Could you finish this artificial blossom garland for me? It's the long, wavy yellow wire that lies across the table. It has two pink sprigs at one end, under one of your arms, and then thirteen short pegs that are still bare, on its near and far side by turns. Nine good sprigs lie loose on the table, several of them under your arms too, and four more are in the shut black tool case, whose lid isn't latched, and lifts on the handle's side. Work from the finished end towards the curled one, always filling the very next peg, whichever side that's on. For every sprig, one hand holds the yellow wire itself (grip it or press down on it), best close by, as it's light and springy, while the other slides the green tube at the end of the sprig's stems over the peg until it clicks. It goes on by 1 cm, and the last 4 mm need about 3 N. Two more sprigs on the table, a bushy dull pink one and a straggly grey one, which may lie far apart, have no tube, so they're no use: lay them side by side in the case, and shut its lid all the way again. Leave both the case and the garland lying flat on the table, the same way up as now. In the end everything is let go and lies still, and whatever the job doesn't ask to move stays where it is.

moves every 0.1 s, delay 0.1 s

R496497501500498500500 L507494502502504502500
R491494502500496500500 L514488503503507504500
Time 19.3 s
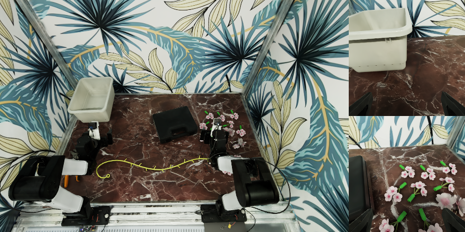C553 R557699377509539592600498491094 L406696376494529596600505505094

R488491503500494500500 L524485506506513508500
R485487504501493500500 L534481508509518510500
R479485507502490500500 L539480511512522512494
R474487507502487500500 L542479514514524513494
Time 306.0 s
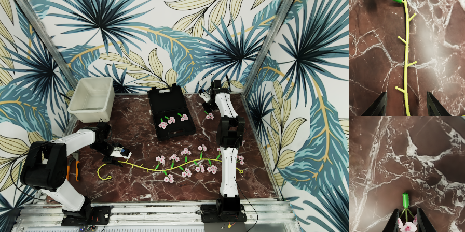C553 R558714420491594532584490553026 L443714334554583486475501403054

R500515506 L518504498501510499500
R501512507504501499500 L516502502502510499500
R501510506503501499500 L514500505503508499500
R501505505503501499500 L510502508503506499500
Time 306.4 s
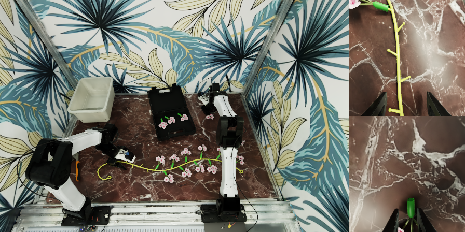C553 R557721420491594531584491553026 L448716331553582479464499407054

R501499506503500499500 L506504507503504499500
R501500504 L504507508503503499500
R501500504 L505508509504502499500
R501500504 L505508508504502499500
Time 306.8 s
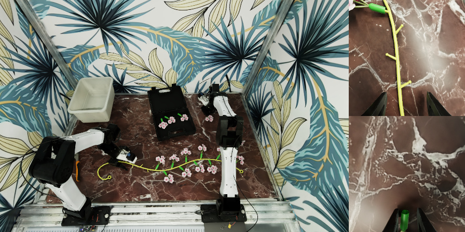C553 R557721420491594533584490553026 L449717331552582477462498407054

R501500504 L504506507503502499500
R501500503 L503505505503502499500
R501500502 L502504505
L502503504
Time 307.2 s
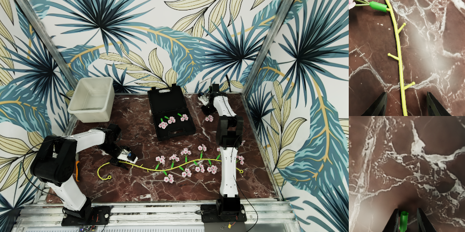C553 R557720421491594534584490553026 L450718332552582478462500408054

L502503504
L502503503
L502503503
L501502502
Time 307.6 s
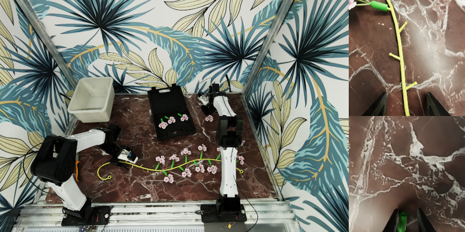C553 R557720422491594534584489552026 L450719332552582479461501408054

hold
hold
hold
hold
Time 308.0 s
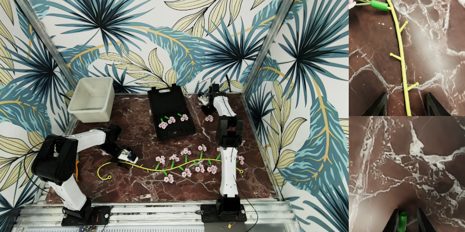C553 R558721421491594534584489552026 L450719332553583479460502408054

R503497496
R505495493
R505495493
R504495493
R503497493
R503499493
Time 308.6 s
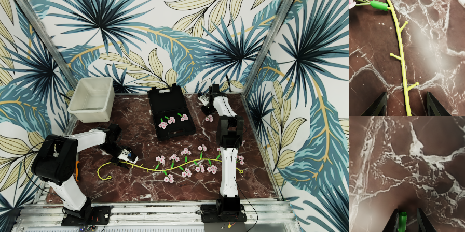C553 R558721421491593535584488553026 L450719332553583479460502408054

R504499493
R503499493
R503500493
R503499493
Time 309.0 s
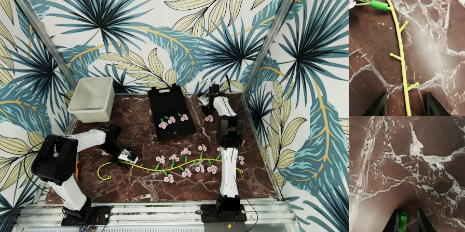C553 R558721421491593536584488553026 L450719332553583479460502408055

R504499493
R503499493
R503499493
R502499493
R501499493
R501500493
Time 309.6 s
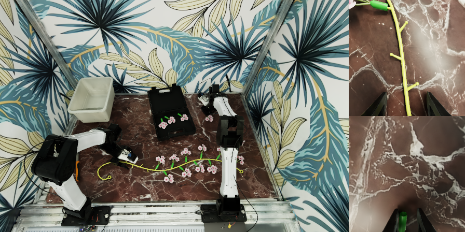C553 R558721421491593536584487553026 L450719332553583479460502408055

R501499495
R501499496
R501499497
R501499498
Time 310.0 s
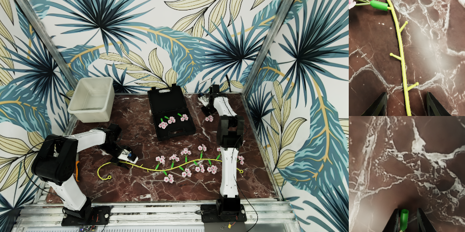C553 R558721420491593535584488553026 L450719332553583479460502408055

hold
hold
hold
hold
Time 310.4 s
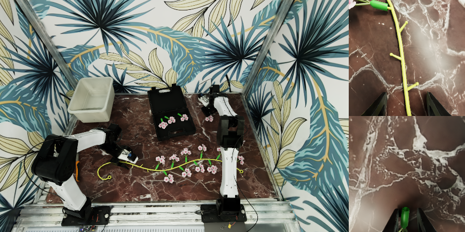C553 R558721420491594534584489553026 L450719332552583479460502408055

R498498500498502493494
R496497499495504487494
R497496500495505486500
R496497505496505485500
R498502504495506483500
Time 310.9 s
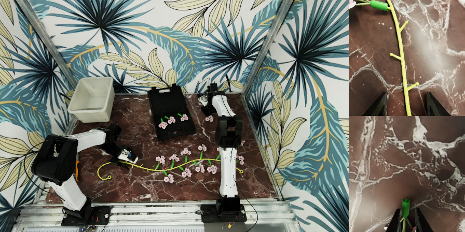C553 R558718417502596528583483552021 L450719332552583479460502408055

R503505503496506487500
R505507500498505491500
R505506500500504495500
R503505505503503497500
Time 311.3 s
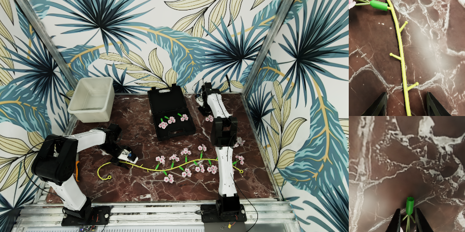C553 R558720415513597521583478552021 L450719332552583479460502408055

R501501509505502498500
R500499511505502499500
R500499511505502499500
R500499511505502499500
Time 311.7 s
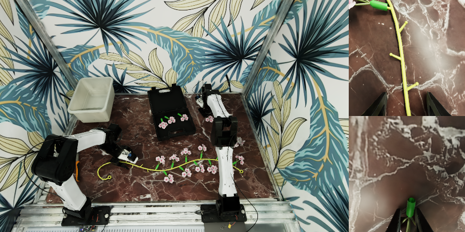C553 R558720414513597520583478551021 L450719332552583479460502408055

R500499511505502499500
R500499511505502499500
R500499511505501499500
R499499509504501499500
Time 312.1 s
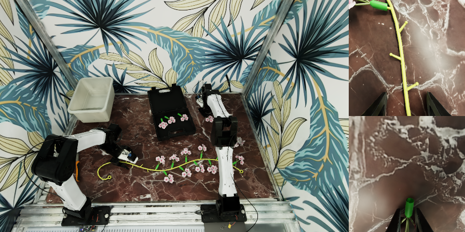C553 R559720415514597522583476550021 L450719332552583479460502408055

R499500507503500500500
R498501504
R498501502
R498502501
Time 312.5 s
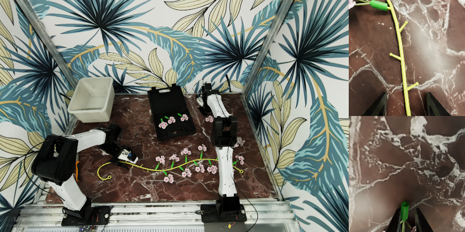C553 R559720417515596525584475549021 L450719332552583479460502408055

R498502500
R498502499
R498502499
R498502499
R499502499
hold
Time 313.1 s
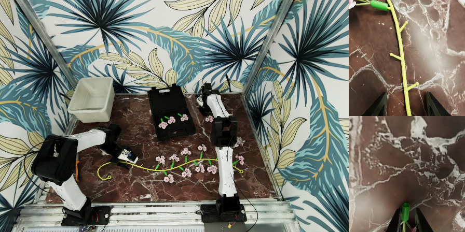C553 R559720417515596525584475549021 L450719332552583479460502408055

hold
hold
hold
hold
R501501499500500500486
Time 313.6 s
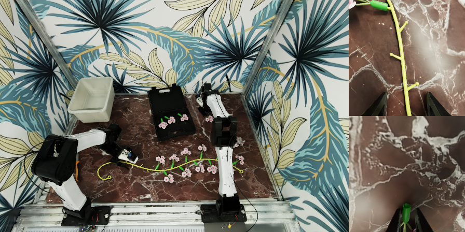C553 R559720417515596525583475549021 L450719332552583479460502408055

R500501499500500500486
R500488499500500500494 L500500500500500500485
R500475499 L500500500500500500485
R497461496504500500500 L500500500500500500477
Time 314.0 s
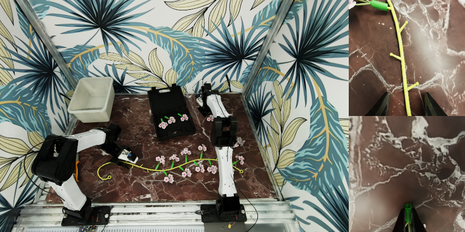C553 R559719417515596524583475549010 L450719332552583479460502408045

R494452494509500500500 L500500500500500500485
R491449488512501501500 L500500500499500500491
R483443487513501502500 L500500500499500500491
R476443488513502504500 L500500500500500500491
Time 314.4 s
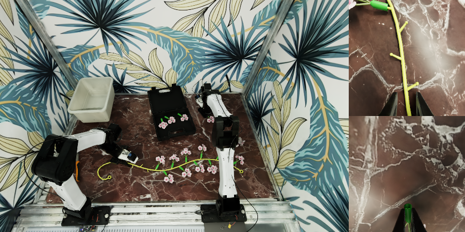C553 R557713410514596524583475550010 L450719333552583479460502408022

R472452484510503504500 L500500499500500500495
R479467487507503504500
R479478482502504504500 L499500500500495500495
R478481478500504505500 L497500500500490500495
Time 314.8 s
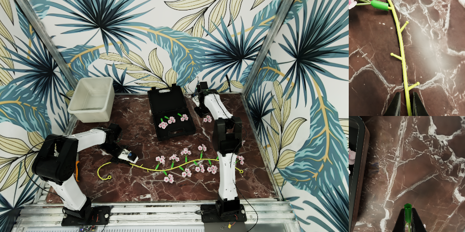C553 R549706405512595528584475549010 L450719333552583479460502408017

R474481470498504505500 L496500501500485500500
R478478474499503505500 L496499501501487500500
R476476474499504505500 L497499502501491500500
R476477472498505506500 L499499504502494500500
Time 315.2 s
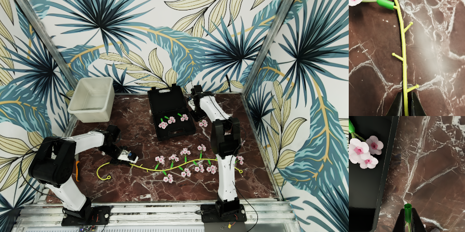C553 R541706397510597523585480549010 L450719332554582483470500405014

R474481465496505506500 L499500503502496499500
R478481471497504505500 L499500503503497499500
R477481470497504506500 L499501503503498499500
R477481469496505506500 L498502503
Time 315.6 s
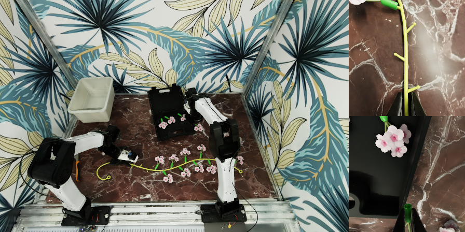C553 R534705388507598516586486548010 L450719332555582484472500404014

R473482463495505507500 L499503503
R478482471496504506500 L498503502
R477482469496505506500 L498503502
R477483468496506506500 L498503501
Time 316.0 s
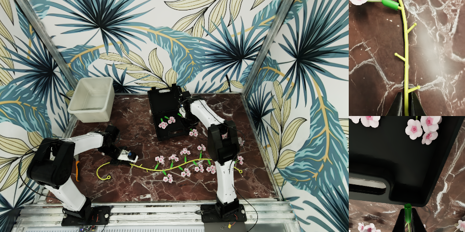C553 R527705380504599510588491547010 L450719333555582485473500404014

R473484462494506507500 L498503501
R478483470496504506500 L498503501
R477482470496505507500 L498503501501500501486
R477483468495506507500 L498503501501500502486
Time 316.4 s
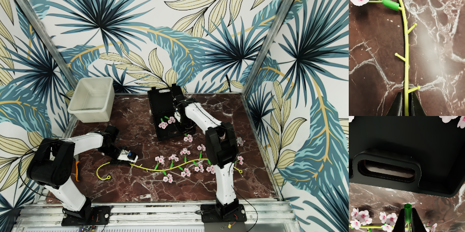C553 R518705370500600503589498545010 L450719333556582486473502404004

R473484462494506507500 L498503499
R478484469496505506500 L498503498
R478484468495505507500 L498503498
R477484468495506507500 L498503498
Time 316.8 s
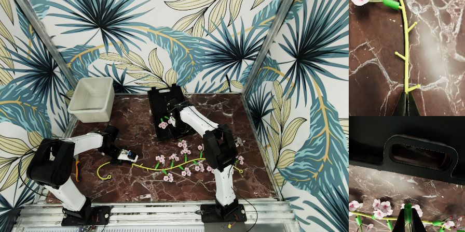C553 R510705361496600497590505543010 L450719334556582486473502404004

R473484463494507507500 L498503497
R478484469495505506500 L498503497
R478484469495506507500 L497503497
R478484468494507507500 L496503497499500503496
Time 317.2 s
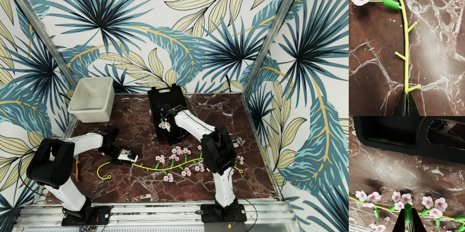C553 R503704351492599490591511540010 L450719334556582487473503404004

R474485463493507508500 L495503496498500504496
R477484470495505507500 L496503497499500503496
R476484470495506508500 L494505496498500504496
R476484470495507508500 L493507495498500506496
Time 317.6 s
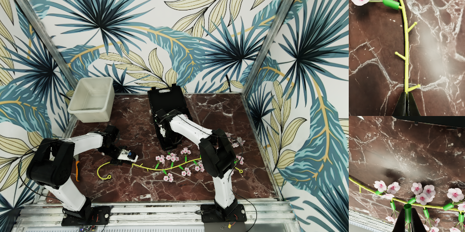C553 R496704342488598484592517536010 L450719334556582487473503404004

R472485465494508509500 L492509495498500507496
R476484472496506508500 L491509495498500507496
R475485472495507509500 L491509495498500507496
R474486472495507509500 L491509495498500507496
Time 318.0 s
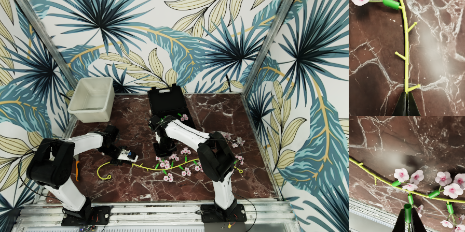C553 R489704332483596478592523531010 L450719334556582487473503404004

R470487466494507509500 L491509495498500507496
R475486473496506508500 L491509495498500507496
R476494476496506509500 L491509495498500507496
R478503479497507509500 L491509495498500507496
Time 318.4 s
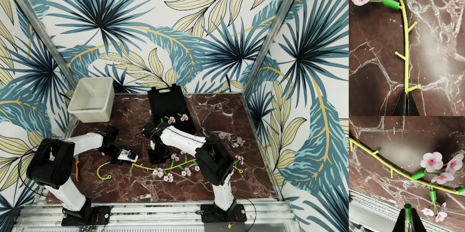C553 R482705323479594473592528526010 L450719334556582487473503404004

R478508478497507508500 L491509495498500507496
R479504482498505508500 L491509495498500507496
R481503492499505508500 L491509495498500507496
R486505499500504507500 L491509495498500507496
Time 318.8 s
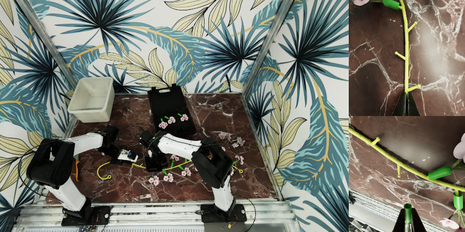C553 R477710315474592470592533521009 L450719334556582487473503404004

R490508500500503506500 L491509495498500507496
R492509498499502504500 L491509495498500507496
R493509497499502503500 L491509495498500507496
R494506497499501502500 L491509495498500507496
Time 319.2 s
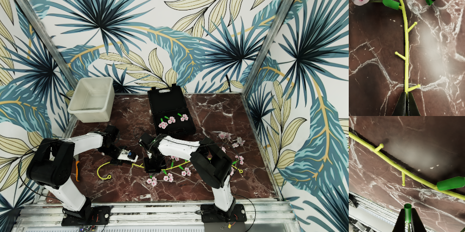C553 R475713316471591471592535519009 L450719334556582487473503404004

R495504500 L491509495498500507496
R495503502 L491509495498500507496
R496503504 L491509495498500507496
R495502506 L491509495498500507496
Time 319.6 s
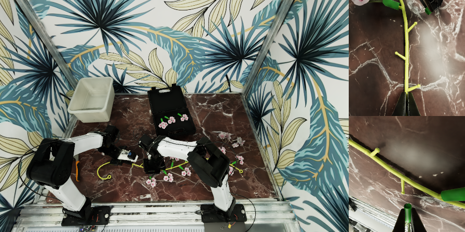C553 R474716316471591471592535519009 L450719334556582487473503404004

R495500507 L491509495498500507496
R494497507500501503500 L491509495498500507496
R494494506500500504500 L491509495498500507496
R494493505500500504500 L491509495498500507496
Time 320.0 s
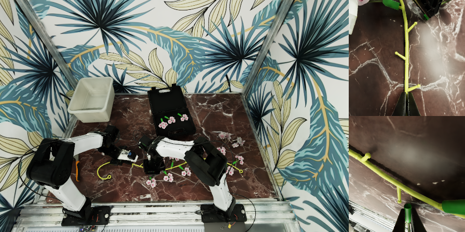C553 R474718316472591470592534518009 L450719334556582487473503404004

R495493505500500503500 L491509495498500507496
R496493505500500503500 L491509495498500507496
R496493505500500503500 L491509495498500507496
R497494503 L491509495498500507496
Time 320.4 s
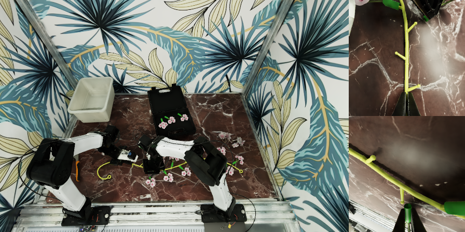C553 R473718317470591470592536518009 L450719334556582487473503404004

R499496501 L491509495498500507496
R499497499 L491509495498500507496
R500498499 L491509495498500507496
R500498500 L491509495498500507496
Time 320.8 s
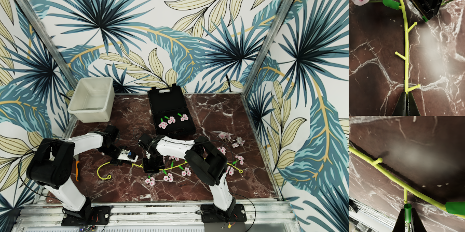C553 R472717317469590470591537518009 L450719334556582487473503404004

L491509495498500507496
L491509495498500507496
L491509495498500507496
L491509495498500507496
R500498503 L491509495498500507496
R499497506 L491509495498500507496
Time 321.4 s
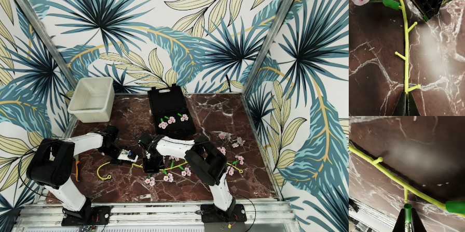C553 R473717317469590470591537518009 L450719334556582487473503404004

R498497508 L491509495498500507496
R498498509 L491509495498500507496
R500502505 L491509495498500507496
R501505501 L491509495498500507496
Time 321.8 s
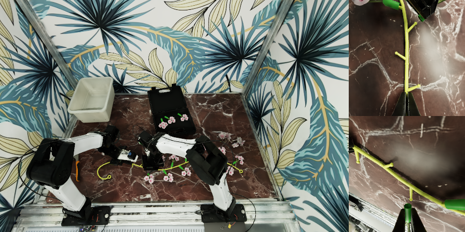C553 R471714320467590472590539519009 L450719334556582487473503404004

R503507498 L491509495498500506496
R502507498 L491509495498500507496
R501507498 L491509495498500507496
R501506499 L491509495498500507496
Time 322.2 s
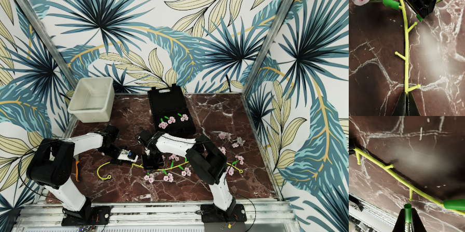C553 R471714320468590471591538518009 L450719334556582487473503404004

R501505499 L491509495498500507496
R501503500 L491509495498500507496
R500501500 L491509495498500507496
L491509495498500506496
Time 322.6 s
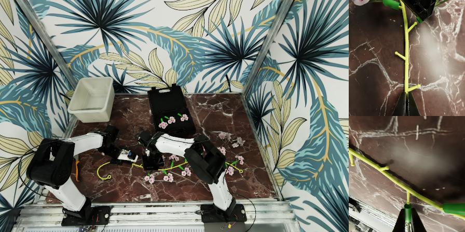C553 R472716320469590470591537518009 L450719334556582487473503404004

L491509495498500507496
R499501503502500500500 L491509495498500507496
R498501506504500500500 L491509495498500507496
R498501509505501500500 L491509495498500507496
R497501511506501500500 L491509495498500507496
R498501510505501500500 L491509495498500507496
R498501508504501500500 L491509495498500507496
R499501507504500500500 L491509495498500507496
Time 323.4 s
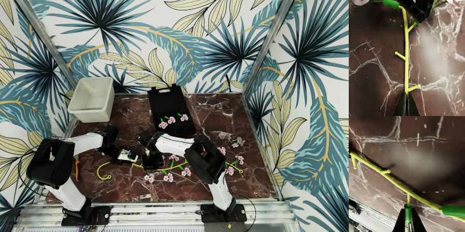C553 R471716321469591472591537519009 L450719334556582487473503404004

R499501506504500500500 L491509495498500507496
R499501506503500500500 L491509495498500507496
R499501506503501500500 L491509495498500507496
R498500505 L491509495498500507496
R499500504 L491509495498500506496
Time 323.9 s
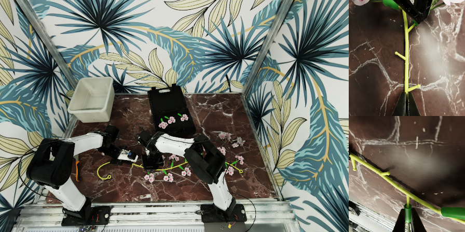C553 R471716321469591473591536519009 L450719334556582487474502404004

R499500504 L491509495498501506496
R499499503 L491509495498501506496
R498499503 L491509495498501506496
R498499502 L491509495498501507496
